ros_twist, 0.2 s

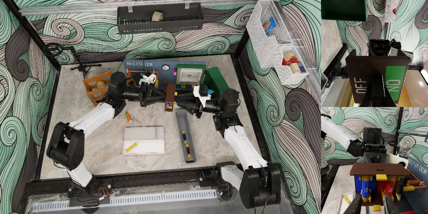R 273 -128 303, 29 96 -1, 96 -29 1, 29. L 301 -54 294, -21 -98 -1, 4 -2 100, 13. Camera -103 -26 992, 46 -2 -89, -7 -100 -1

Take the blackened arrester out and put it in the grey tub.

right_twist: {linear: {x: 0.006, y: -0.100, z: -0.014}, angular: {x: -0.50, y: -0.33, z: -0.41}}
right_gripper: {position: 0.030}
left_twist: {linear: {x: -0.002, y: -0.001, z: 0.003}, angular: {x: -0.01, y: 0.00, z: 0.07}}
left_gripper: {position: 0.000}
